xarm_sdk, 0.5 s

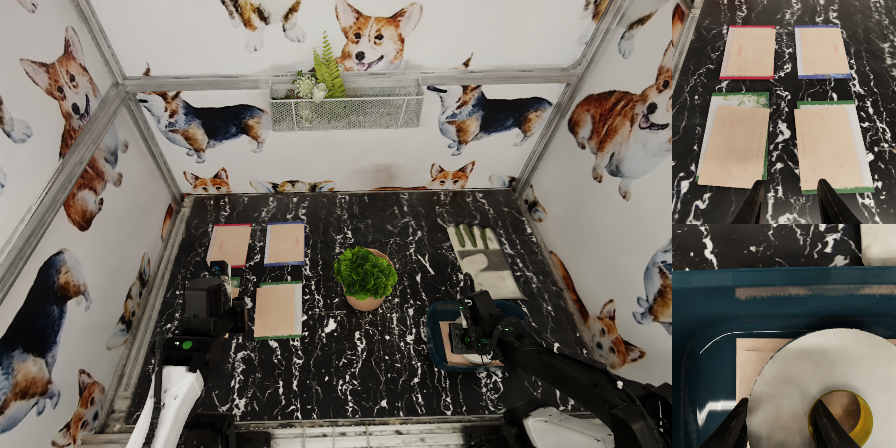R 226 -246 33, 43 1 -90, -1 -100 -1, 45. L 267 296 156, 72 1 -69, 1 -100 0, 41. Camera -121 66 894, 64 -1 -77, -2 -100 -1
right.set_servo_cartesian([225.9, -245.9, 33.3, -179.4, -25.3, -0.7])
right.set_gripper_position(412)
left.set_servo_cartesian([266.9, 296.4, 156.0, 180.0, -46.3, 0.6])
left.set_gripper_position(372)

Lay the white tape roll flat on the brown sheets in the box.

right.set_servo_cartesian([220.2, -247.9, 32.5, -180.1, -24.2, -0.4])
right.set_gripper_position(558)
left.set_servo_cartesian([266.8, 296.4, 155.9, 180.0, -46.3, 0.6])
left.set_gripper_position(381)
